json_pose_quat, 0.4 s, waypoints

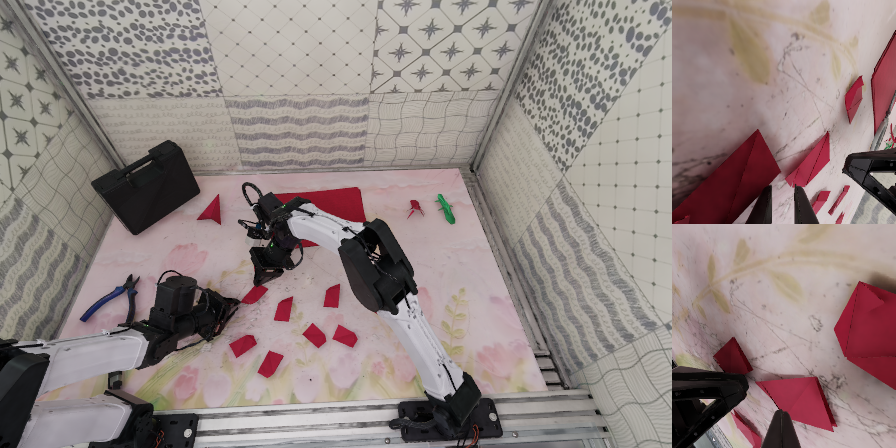R 315 106 38, -29 56 -78, 36 -69 -63, 0. L 260 162 22, 57 -45 -69, 55 -41 73, 15. Camera -106 -68 794, 62 -3 -79, -5 -100 0
{"right": {"position": [0.315, 0.106, 0.038], "rotation": [0.326, -0.915, -0.226, 0.079], "gripper": 0.000}, "left": {"position": [0.260, 0.162, 0.022], "rotation": [0.358, 0.824, 0.405, 0.170], "gripper": 0.015}}

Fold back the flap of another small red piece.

{"right": {"position": [0.309, 0.107, 0.031], "rotation": [0.327, -0.913, -0.228, 0.089]}, "left": {"position": [0.264, 0.161, 0.021], "rotation": [0.364, 0.818, 0.409, 0.176], "gripper": 0.016}}
